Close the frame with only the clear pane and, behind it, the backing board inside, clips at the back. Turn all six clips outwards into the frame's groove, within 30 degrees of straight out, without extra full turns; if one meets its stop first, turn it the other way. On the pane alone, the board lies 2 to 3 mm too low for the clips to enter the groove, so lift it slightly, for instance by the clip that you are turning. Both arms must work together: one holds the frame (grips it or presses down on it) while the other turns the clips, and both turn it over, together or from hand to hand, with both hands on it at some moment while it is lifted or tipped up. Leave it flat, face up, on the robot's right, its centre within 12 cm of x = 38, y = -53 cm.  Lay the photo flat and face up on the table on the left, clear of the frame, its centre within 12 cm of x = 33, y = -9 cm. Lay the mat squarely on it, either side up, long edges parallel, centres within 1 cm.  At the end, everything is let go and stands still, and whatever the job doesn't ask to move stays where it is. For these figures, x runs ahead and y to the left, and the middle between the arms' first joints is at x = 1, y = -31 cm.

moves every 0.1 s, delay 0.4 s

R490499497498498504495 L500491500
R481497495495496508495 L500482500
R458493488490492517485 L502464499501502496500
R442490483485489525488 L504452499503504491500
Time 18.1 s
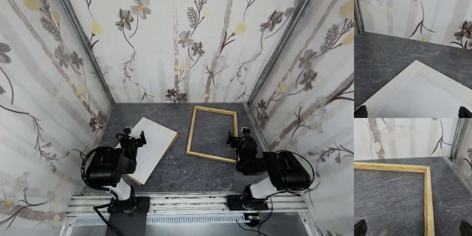C550 R598691381509518598600501490093 L435694381492523597598486511094

R433493481478490529483 L508458497503508482493
R434500481472492529488 L512474494500512475493
R434508477466494526481 L517488491497517469490
R435511473462496524487 L521487491498521464494
R434508471464499522483 L524478490499523463491
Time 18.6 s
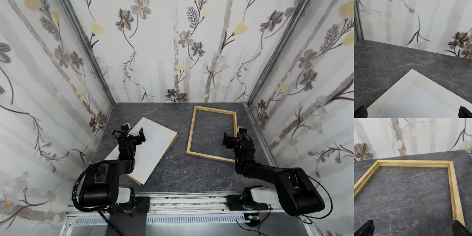C550 R583686377493525597599517503075 L436681380495518598598481508093

R434505471466502520489 L527473489500524462494
R438514471473506520492 L529470487498526463491
R443518473481510521500 L528467487498526464494
R443521474488513525500 L527463487496527466491
R439517480494515530500 L526462486495527468493
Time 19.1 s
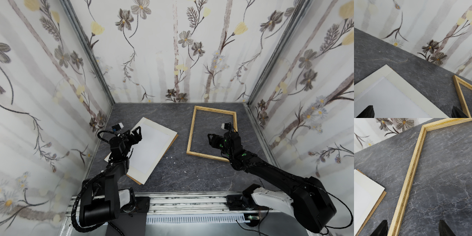C550 R551683368465550579587549506046 L439677376518517597583445494078

R435513483496516535500 L525462486493528471491
R434510485497516538500 L524465485491528472494
R432504488496516541500 L523469485488528475491
R431500489496515543500 L522471484487527478494
R442499497496513538500 L520471483485527481492
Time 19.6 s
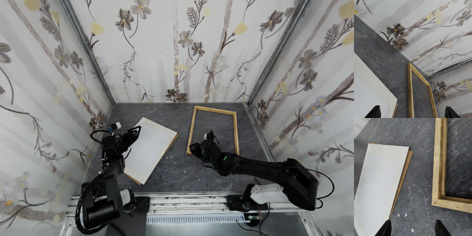C550 R523694353453560565572568490042 L447669372549508587547413482064

R449494505498511533500 L519472483484526482494
R463490515501509526500 L515478486485522486494
R473493519503508518500 L512483488487518490500
R483495517503506512500 L507488492492511494500
R488496515503504508500 L504491496497507497500
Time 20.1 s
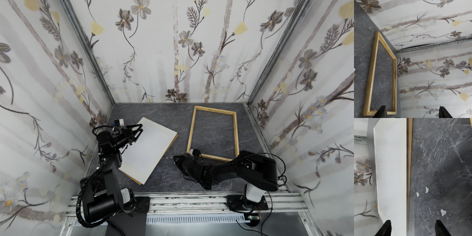C550 R499708342441550564544586474042 L454660368574501567512401489051

R492492512504504507500 L502494498499503499500
R494490511504503505500 L500495500
R495490508503503504500 L500495501
R495490508503503503500 L500495501
R496491507503503503500 L500495501
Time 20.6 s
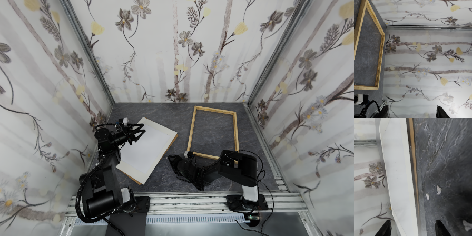C550 R491712345438542566530591471042 L458656364585500553499400501047

R496491507503503503500 L499496501
R498494506502503502500
R499497504
R500499503
hold
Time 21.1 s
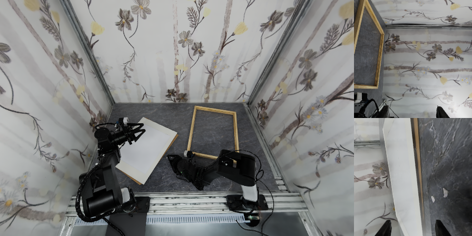C550 R490710346437539567527592472042 L458655364585499552499400500047

hold
hold
hold
R500505500
R499509501500502500500
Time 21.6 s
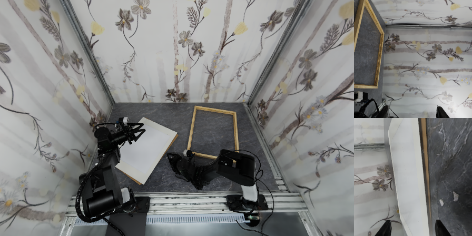C550 R490709348438537569525593473042 L458655364585500552499400501047

R499512501
R498510500
R498505499
R497502499
R497503500
R498504499
R498505499
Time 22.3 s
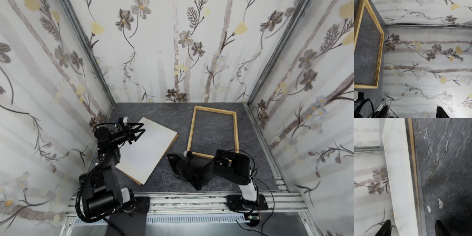C550 R490714348440539570526592471042 L458655364585500552499400501047

R498504498
R499504497
R500504497
R500504497
R500504497
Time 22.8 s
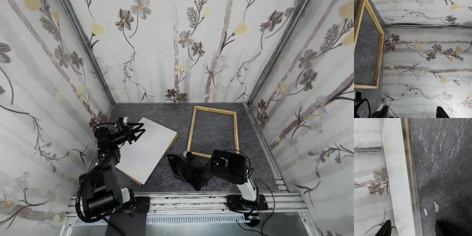C550 R490715349440537571524593472041 L458655364585500552499400501047

R500504496
R501504497
R501504498
R501504498
R501504498
R501504498
R501504498
R502504499
R501504499
R499504500
R498504501
R494504503
R491505505
R492505504
R493505503
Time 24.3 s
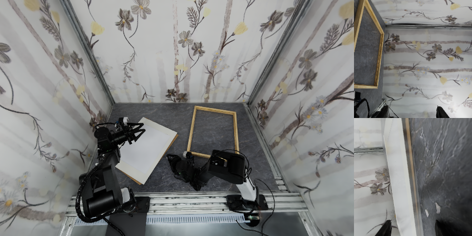C550 R489715349440535571522593473041 L458655364585500552499400501047

R494506502498499497500
R493506503498499497500
R493506503498499497500
R493506503498499497500
R495506502498499497500
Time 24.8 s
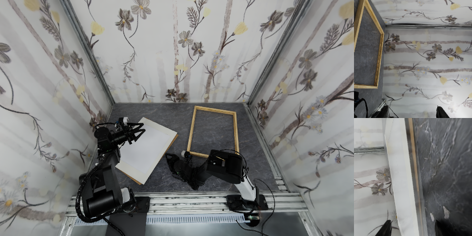C550 R486715350439535572521594473041 L458655364585500552499400501047

R498507501498499497500
R500507500499499498500
R500506500
R500506500499499498500
R500506499498499497500
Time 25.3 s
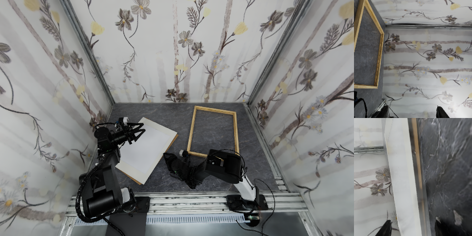C550 R484715351440535572522594473041 L458655364585500552499400501047

R500506499498499497500
R501506499499499497500
R502506499
R502506499
R502506499
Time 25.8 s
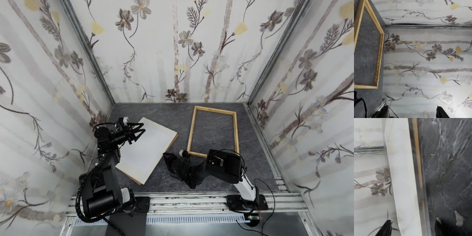C550 R483715351440535572522594473041 L458655364585500552499400501047

R502506499
R502506499
R501502499499500499500
R501499499500500500500
R501498498501500500493
R502497498503500500493
R501495497506499500485
R502492497508499501489
R503488497510499502483
R504488497512500501488
R505489497512501501490
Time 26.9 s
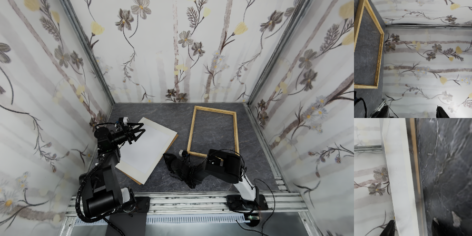C550 R483716351440536571524593473032 L458655364585500552499400501047

R506489498511502501495
R506491499509502501491
R506493500506503500494
R506494500505503500500
R507495501504503500500
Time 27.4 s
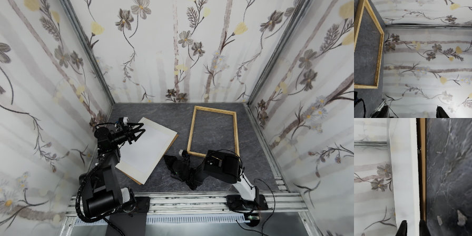C550 R483715351437530572524595481008 L458655364585500552499400501047

R506495501504503500500
R506491501504503502499
R504487501505503504499
R503477502507503509499
R501468502509502513499
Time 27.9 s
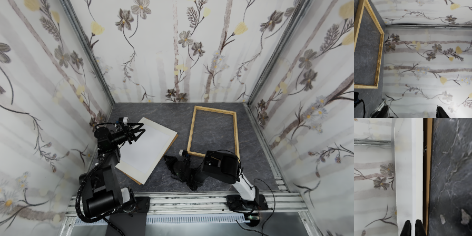C550 R483714350437527572524596485003 L458655364585500552499400501047

R502455503510502517499
R503442503511501521499
R508432506511500522499
R512422508511499523499
R506425507510498521499
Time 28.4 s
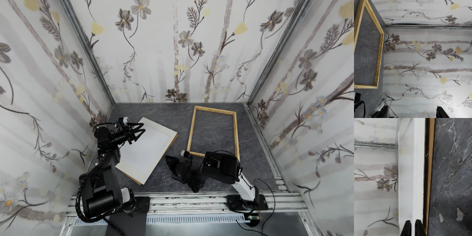C550 R486713350438523575522597489002 L458655364585500552499400501047

R498430506509498521500
R505439508508494519500
R517443511506491518500
R525438515506489519500
R525437516507487519500
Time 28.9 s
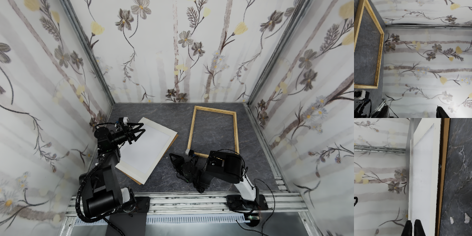C550 R492705351437515577516598494001 L458655364585500552499400501047

R521437513508484519500
R518437510509482520500
R519436509510481520500
R519436509511480519500
R520436509512480518500
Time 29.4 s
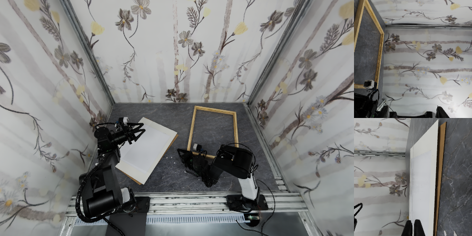C550 R505704358435518574517598491001 L458655364585500552499400501047

R510437504514482518500
R510438502514481516500 L503503502
R514440504515480515500 L506506503
R519440505515480514500 L508509505
R525442509515481513500 L513516509
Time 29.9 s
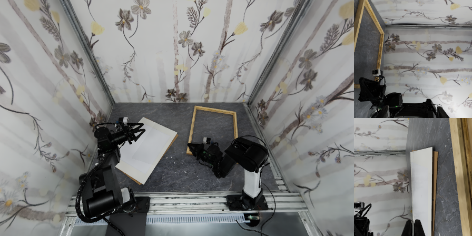C550 R521701366427518566513598487001 L458655364585500552499400501047

R524443508515479511500 L518524512
R523444508515477510500 L521530514
R513446505516480509500 L515526511
R510450502515481507500 L514525510
R510456500514482506500 L514523510
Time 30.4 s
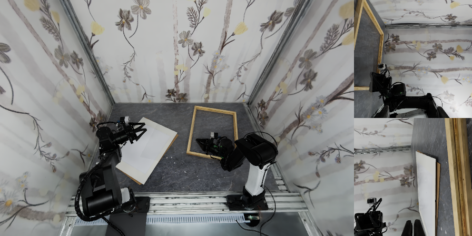C550 R534698372419514557508599486001 L460656366586499551500400499047

R512459502513483505500 L516525509
R514461505512486504500 L514524508
R510467503510488503500 L510520506
R504472499509489503500 L508515503
R503474499509490503500 L507514501
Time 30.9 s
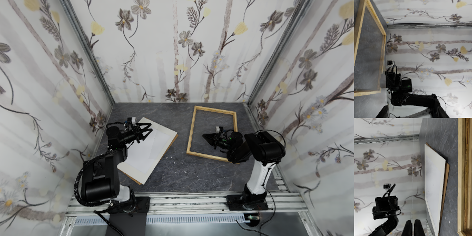C550 R544692377411507545503599490001 L467663370586499551500400500047

R503475501509491502500 L507514501
R505473503510492502500 L507515501
R506472504510493502500 L507516500
R507474504509493502500 L507515500
R506476503509493502500 L506515500
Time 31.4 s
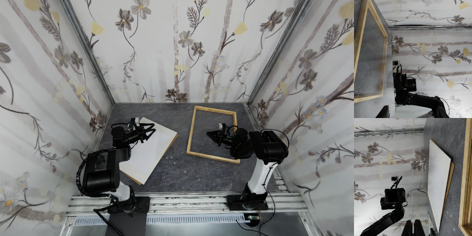C550 R549689378408504538501600491001 L470666373585499552500400499047

R503476502508494501500 L505514499
R500476500509495501500 L504512498
R499475500509495501500 L504510497
R499474500510495501500 L504511497
R499474501510496501500 L503509497
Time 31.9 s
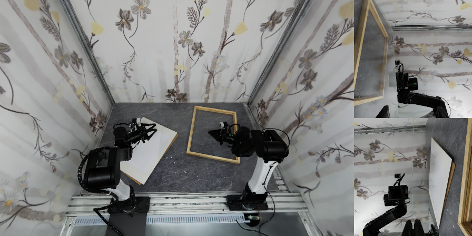C550 R552688380407503536500600492001 L471668374585499552500400499047

R499476501510497501500 L501506499
R500481500508498501500 L501502499
R501485499506499500500
R501490500504500500500
R500495501
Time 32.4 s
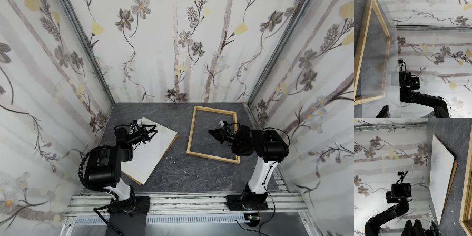C550 R551687380405502533500600494001 L472671373585500552500400501047

hold
R500503501
R500503501
R500503501
R500503501
